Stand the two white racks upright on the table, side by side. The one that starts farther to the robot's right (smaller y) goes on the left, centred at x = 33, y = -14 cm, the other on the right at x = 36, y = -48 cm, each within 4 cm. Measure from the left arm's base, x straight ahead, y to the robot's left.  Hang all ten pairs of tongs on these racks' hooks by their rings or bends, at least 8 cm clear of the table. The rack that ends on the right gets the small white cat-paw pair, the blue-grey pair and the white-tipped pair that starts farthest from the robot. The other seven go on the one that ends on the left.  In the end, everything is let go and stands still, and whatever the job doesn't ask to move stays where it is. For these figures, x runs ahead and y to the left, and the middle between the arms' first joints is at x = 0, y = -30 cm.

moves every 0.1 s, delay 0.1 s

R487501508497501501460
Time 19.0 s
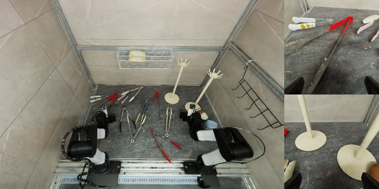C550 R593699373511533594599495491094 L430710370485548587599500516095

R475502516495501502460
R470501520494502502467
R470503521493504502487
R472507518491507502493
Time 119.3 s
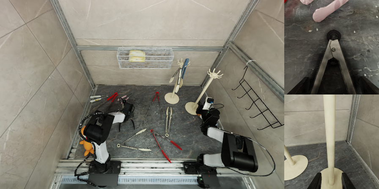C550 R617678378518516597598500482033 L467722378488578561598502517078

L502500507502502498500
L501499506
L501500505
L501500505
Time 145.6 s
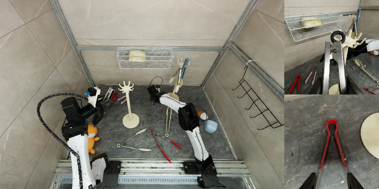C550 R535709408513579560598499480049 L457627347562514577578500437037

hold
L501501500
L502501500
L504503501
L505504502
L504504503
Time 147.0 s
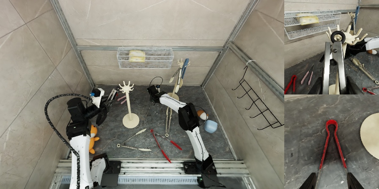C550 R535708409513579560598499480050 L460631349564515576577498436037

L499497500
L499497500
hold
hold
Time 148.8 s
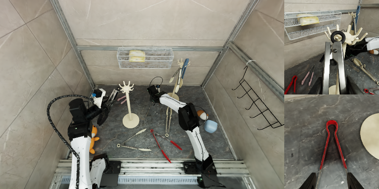C550 R535708409513578561598499480050 L462632349563514577577499437037

L501506502
L501506502
L502505501
L501503501
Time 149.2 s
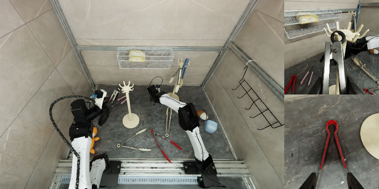C550 R535708409513578561598499480050 L462634349563514577577499437037

hold
hold
hold
hold
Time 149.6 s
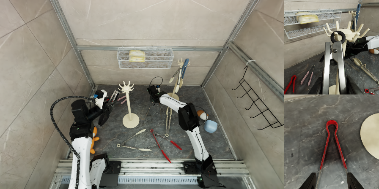C550 R535708409513578561598499480050 L462634350563514577578500437037

L500502501501500499490
L501503501
L501503502503500497490
L502501502505500496490
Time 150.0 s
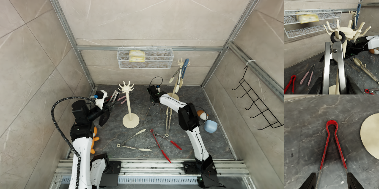C550 R535708409513578561598499480050 L463635350563513577578499437037

L502500503506500496490
L502497503507500496490
L501497504507500495490
L501497504508500495490
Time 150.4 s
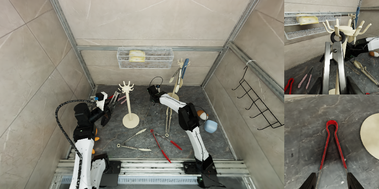C550 R535708409513578561598499480050 L463637350563508577577499437037

L501497504508500495490
L502497503507500495490
L502497503507499495490
L502497503507499495490
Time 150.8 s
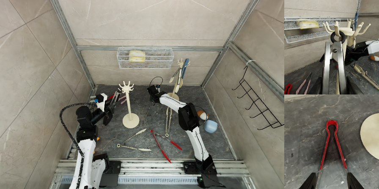C550 R535708409513578561598499480050 L464638351564499577577499436037

L501496503507499495490
L501496503507500495490
L501497504507500495490
L501497504508500495490
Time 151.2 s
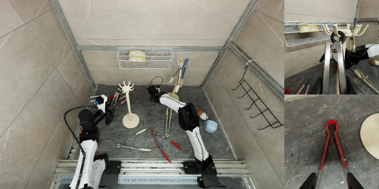C550 R535708409513578561598499480050 L465639352564491577577499436037

L501495503506499497490
L500495502504499498490
L499496502
L498496501
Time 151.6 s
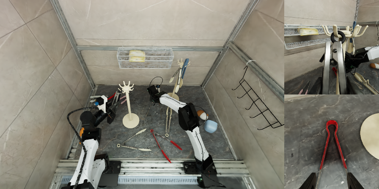C550 R535708409513578561598499480050 L466639352564486576577499436037

L499497501
L499498501
L499498501
hold
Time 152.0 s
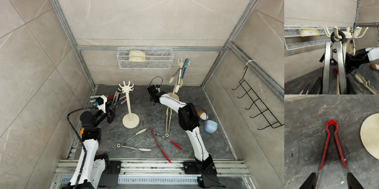C550 R535708409513578561598499480050 L465638353563485576577499436037

hold
hold
hold
L500500500500500500531
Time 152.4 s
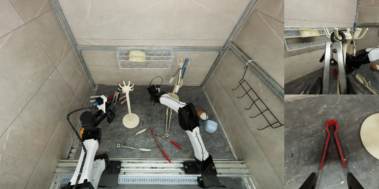C550 R535708409513578561598499480050 L465638353563485576577499436037

L500500500500500500531
L500501500500500500527
hold
L499504501
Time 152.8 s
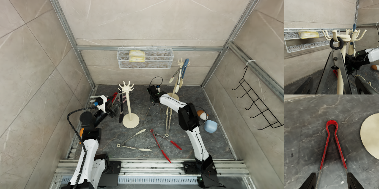C550 R535708409513578561598499480050 L465637352563484576577501436066

L499504501
L499504501
L500504501
L500504501
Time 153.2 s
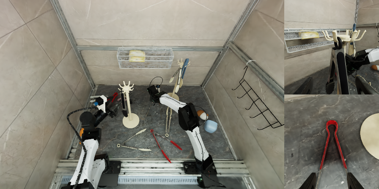C550 R535708409513578561598499480050 L465637352563483576577501436066

L500504501
L500503501
L500503501
L500502501
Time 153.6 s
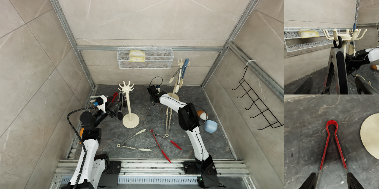C550 R535708409513578561598499480050 L465637353563484576577500436066

hold
hold
L491496489500500500495
L482493478500500500495
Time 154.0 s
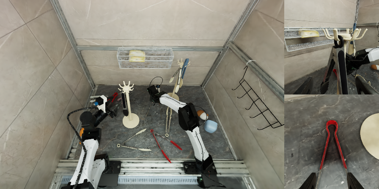C550 R535708409513578561598499480050 L465638352563485576577500436066

L477494483497499501500
L481497492494500502500
L485504512489502503500
L483507527487500503500
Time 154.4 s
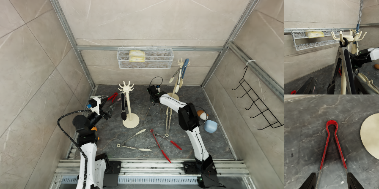C550 R535708409513578561598499480050 L457636349559487579580499440062

L485506526490500504500
L486508528492499505500
L486509530493498505500
L486504533495498507500
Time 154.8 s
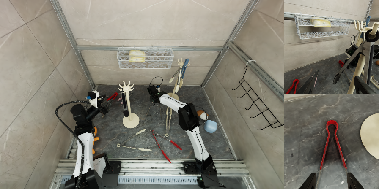C550 R535708409513578561598499480050 L452641359558500581581491442062

L490508536495498507500
L494511538494498508500
L498513538494499508500
L500514538494499509500
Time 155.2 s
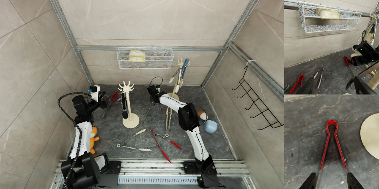C550 R535708409513578561598499480050 L448646372556510582583488445062

L501516538494500510500
L503518538493500510500
L502511526496500508500
L503513525496501508500
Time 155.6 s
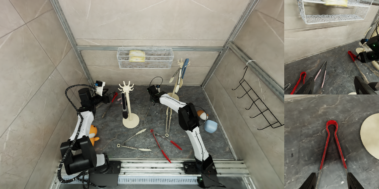C550 R535708409513578561598499480050 L449653384556522580583489445062

L504515526495502509500
L507519533494503510500
L508526533493503510500
L508530531492504510500
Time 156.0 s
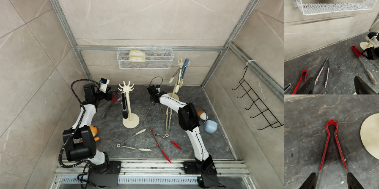C550 R535708409513578561598499480050 L451660392555532577583490445062

L508529530493504510500
L508529529493505511500
L509530527493505511500
L509532526493506511500
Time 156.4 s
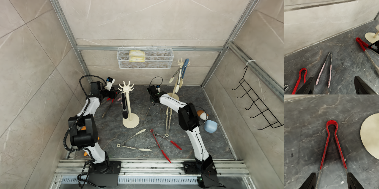C550 R535708409513578561598499480050 L454671402555545571581492443062

L506522517495504508500
L506525515495505508500
L508527516494506509500
L510532523494507510500
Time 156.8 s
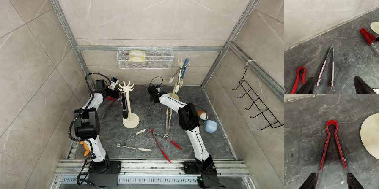C550 R535708409513578561598499480050 L456681408553555565580493440062

L509526516495506508500
L508530512494506508500
L508531513494506508500
L508532518494507509500
